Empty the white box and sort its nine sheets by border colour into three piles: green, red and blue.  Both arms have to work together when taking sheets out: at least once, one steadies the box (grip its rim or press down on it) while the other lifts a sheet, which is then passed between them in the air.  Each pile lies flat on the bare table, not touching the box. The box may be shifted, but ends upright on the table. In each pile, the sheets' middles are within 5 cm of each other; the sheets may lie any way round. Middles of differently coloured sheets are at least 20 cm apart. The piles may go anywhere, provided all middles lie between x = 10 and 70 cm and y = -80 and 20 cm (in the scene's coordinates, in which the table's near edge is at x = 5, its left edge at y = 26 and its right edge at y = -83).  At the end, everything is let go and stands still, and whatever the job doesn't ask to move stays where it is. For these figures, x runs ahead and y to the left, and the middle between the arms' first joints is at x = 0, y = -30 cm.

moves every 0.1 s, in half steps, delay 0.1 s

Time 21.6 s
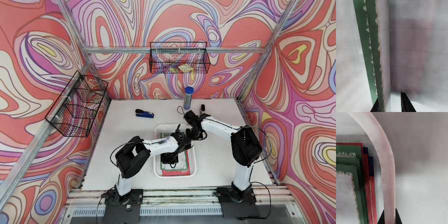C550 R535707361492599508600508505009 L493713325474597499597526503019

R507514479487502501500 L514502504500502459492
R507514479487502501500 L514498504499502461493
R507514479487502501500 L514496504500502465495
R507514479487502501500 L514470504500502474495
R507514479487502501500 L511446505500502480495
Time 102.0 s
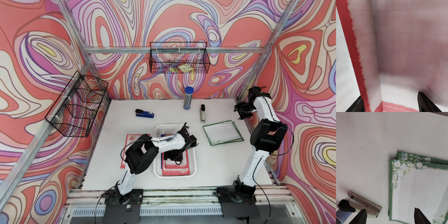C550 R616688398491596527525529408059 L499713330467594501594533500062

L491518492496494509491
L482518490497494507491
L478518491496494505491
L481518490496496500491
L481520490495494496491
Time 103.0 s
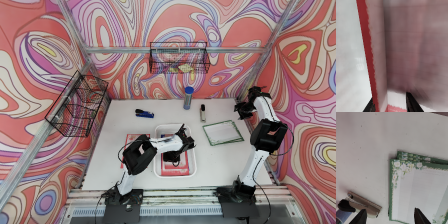C550 R616688398491596527525529408059 L494715329466594502594534501032

L495512496494496474491
L497510497494498474491
L497508497495498472491
L499506497495498472491
L499504497495498470492
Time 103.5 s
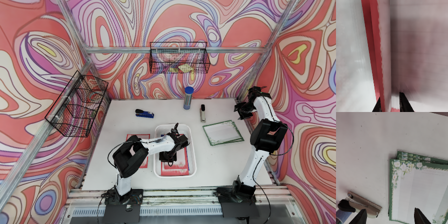C550 R616688398491596527525529408059 L492716329480598501598520502016

L499502497495500470494
L501500498496500472495
L504498500498500475495
L505472498497500481495
L503448499497500488500
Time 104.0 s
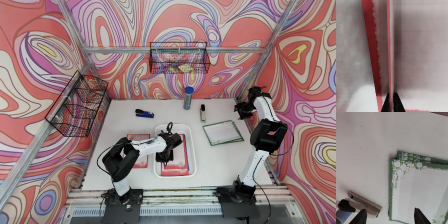C550 R616688398491596527525529408059 L491716328495600500600505502002

L496414498499500493500
L496378498499498491500
L500350504506498485500
L497342501506498485506
L488346493505498487500
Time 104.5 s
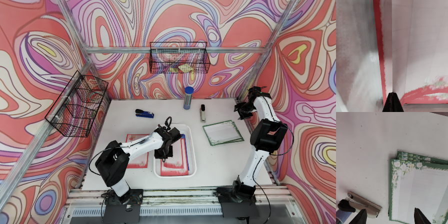C550 R616688398491596527525529408059 L491701329498600502600502501001

L483350489503498488500
L481366488502498490500
L481378488502500490500
L487416486499500493500
L489446485499500493500
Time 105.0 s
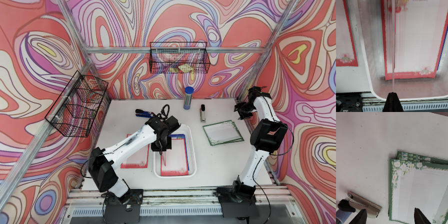C550 R616688398491596527525529408059 L490678330502600506600498501001

L492466488499498493500
L497472492501498492500
L500470496502498490500
L503470497503498488500
L503472499505498489500
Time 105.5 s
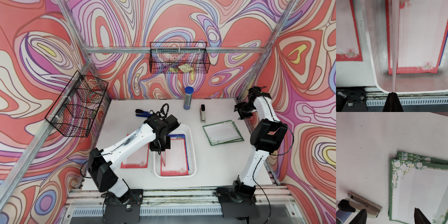C550 R616688398491596527525529408059 L488676329501600504600499501001

L504478500504500491500
L504490502
hold
L501504503
L502504501
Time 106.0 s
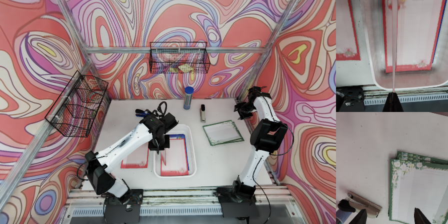C550 R616688398491596527525529408059 L488672328506600505600494502001

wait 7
L486510503
L471518503498500504500
L451528503
L438528502498500504500
L431526504
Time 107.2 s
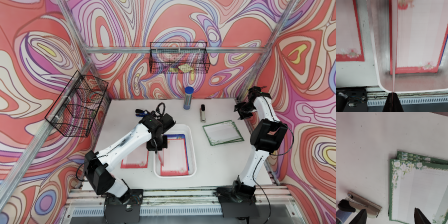C550 R616688398491596527525529408059 L484677329503600503600497503001

L431526504500504500500
L433528504500506500500
L436530503500508500500
L438530504500508500500
L436530503500508500500
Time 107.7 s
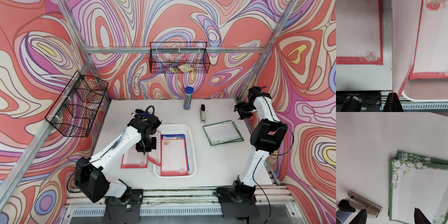C550 R616688398491596527525529408059 L469683330501600501600499504001

L438530504500508500500
L436530503500508500500
L438530504500508500500
L435530505502510501500
L439534505502510501500
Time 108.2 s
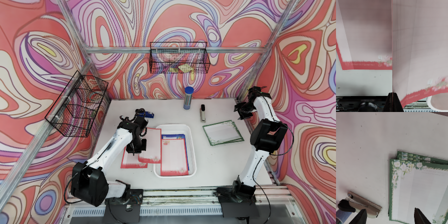C550 R616688398491596527525529408059 L455690331500600498600500504001

L440538503502510501500
L446546503502510501500
L451552503504508500500
L455556505506508500500
L456558507506508500500
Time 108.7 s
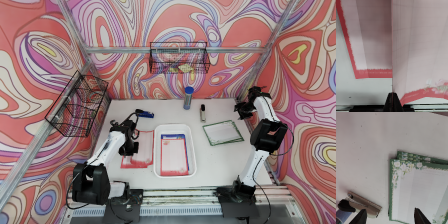C550 R616688398491596527525529408059 L443700330500600496600500503001

L455558509506506500500
L454560511506506500500
L459556509504506502500
L464548509506506502500
L469540511506506502500
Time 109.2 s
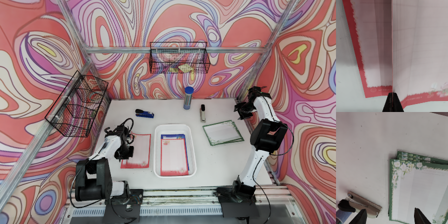C550 R616688398491596527525529408059 L435711330501600497600500502001

L473536508504504502500
L479532504
L484530502
L487526501502502501514
L486524498502502501511
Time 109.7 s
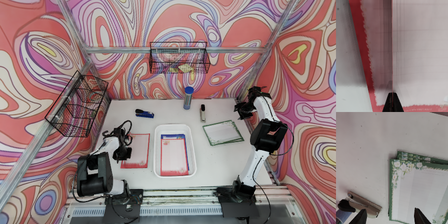C550 R616688398491596527525529408059 L430717331500600499600500501003

L484518497501502503516
L484514497499502502509
L483510495497502501513
L481508494497500501509
L483490493497500501507
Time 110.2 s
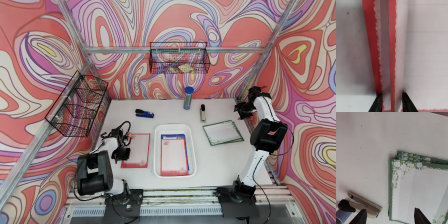C550 R616688398491596527525529408059 L428719332500600500600500500026

L488470493
L498456495496500500511
L505446498498500499510
L521440496500500500512
L537440490498500499507
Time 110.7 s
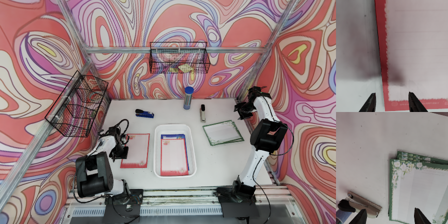C550 R616688398491596527525529408059 L426713332500600500600500500041

L555442488496498500511
L562446487496496500508
L565450486496492500511
L563450485496490500507
L561448489497488501511
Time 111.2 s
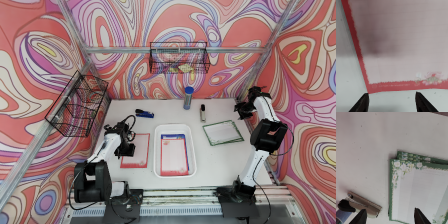C550 R616688398491596527525529408059 L437704333500600500600500495058

L563448490497488501508
L564454488497486501508
L563460485497486501500
L563474483497486501500
L566486482497486501500
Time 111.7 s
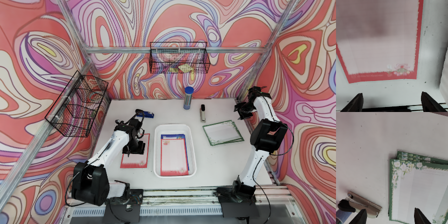C550 R616688398491596527525529408059 L452696332500600500600500495071

L569496481497486501500
L572500485497486501500
L573500487499486502505
L575498493500486500505
L574498494502486501500
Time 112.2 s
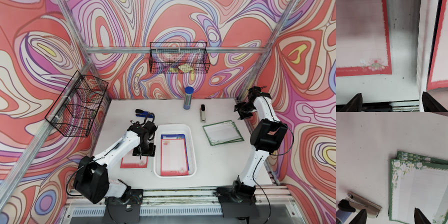C550 R616688398491596527525529408059 L466696329499600498600501495074

L576500495503486499500
L576500495503486499500
L573500496503486499500
L553498498503486499500
L546498500503488499505
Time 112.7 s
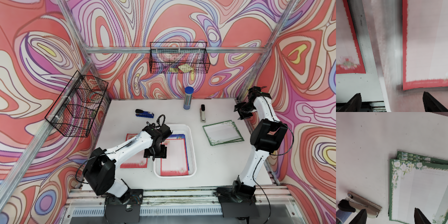C550 R616688398491596527525529408059 L481697327499600498600501497075

L540498497500488500505
L539498499500490500500
L536498498500492500500
L523498497500494500500
L520498498500494500512
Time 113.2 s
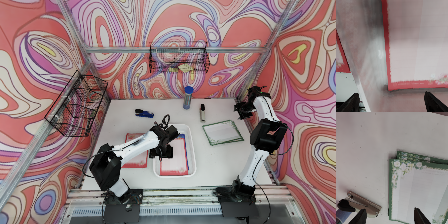C550 R616688398491596527525529408059 L489697326499600499600501500079

L520498498500494500512
L522498499500496500506
L523498497
L523498497
L519498497
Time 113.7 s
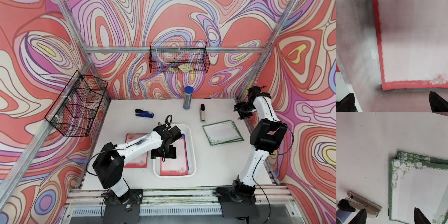C550 R616688398491596527525529408059 L492697326499600499600501500091

L512498498
L507498499
L504498500
L504498500
L505498498
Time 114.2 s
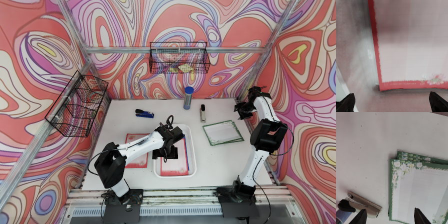C550 R616688398491596527525529408059 L493698326499600499600501501091

L504498500
hold
hold
hold
hold
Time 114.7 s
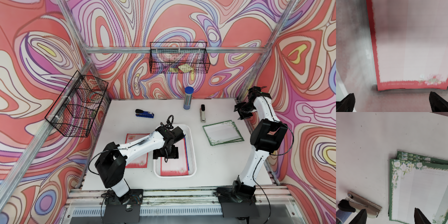C550 R616688398491596527525529408059 L494697326499600499600501502091

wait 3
L495520476501500509500
L493540454499500517500
L491542455501500518500
L487556475501496513500
L489558500504494506500
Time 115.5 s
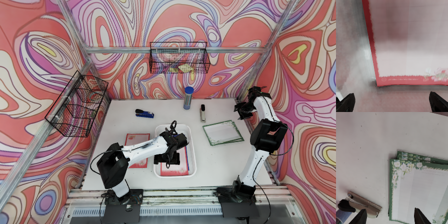C550 R616688398491596527525529408059 L495701319493600497600507499091

L492554508505494504500
L494550508506496502500
L497544512506498500500
L496540509506498500500
L494532508
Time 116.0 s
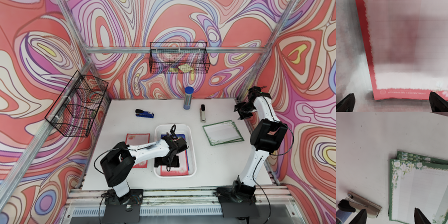C550 R616688398491596527525529408059 L494710319491600497600509501091

L494528508
L493526506
L491528505
L490524504
L490524504
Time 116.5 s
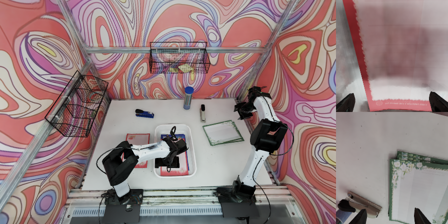C550 R616688398491596527525529408059 L495714319492600498600508502091

L490524504
L488524503
L488520502
L488514503
L487514501
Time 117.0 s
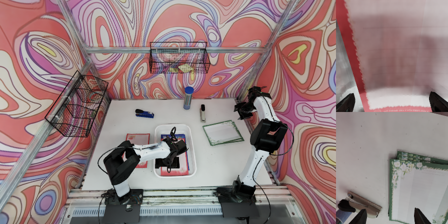C550 R616688398491596527525529408059 L495716319493600498600507502091

L487514501
L485514500
L485512500
L485512500
L485512500
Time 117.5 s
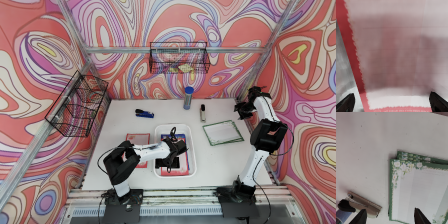C550 R616688398491596527525529408059 L495716319493600499600507502091

L485512500
L485512500
L485512500
L485512500
L485510500
L489510500500500504496
L496510500500500504495
L496510500500500504492
L496510498500500504495
L496510498500500511494
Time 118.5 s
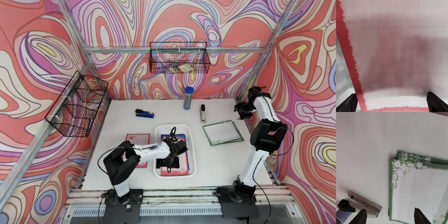C550 R616688398491596527525529408059 L496716320494600499600506502084

L496508498499500517500
L496508500500500522494
L494508498499500523495
L493508495498500525493
L493508495499500528495
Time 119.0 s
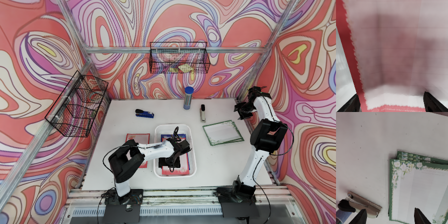C550 R616688398491596527525529408059 L497715320487599499599513502075

L495510496499498528493
L498510495497498527495
L498510495498498525494
L498510495498498525500
L498512495499500523494
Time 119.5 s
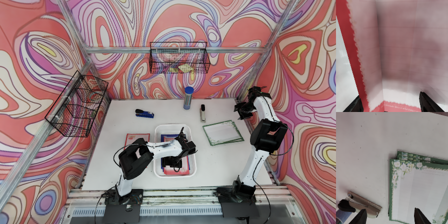C550 R616688398491596527525529408059 L498714321473596499596527502066

L498514495499500519500
L496514494497500516495
L495514496498498514500
L487516495497498512491
L478516495498498510491
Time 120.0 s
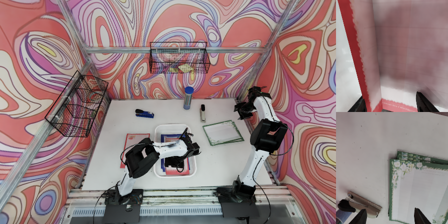C550 R616688398491596527525529408059 L500714321465594499594535502057

L474516495497500507491
L474516494497500503491
L474516494496500498491
L479516493497500492491
L480516496497500488491
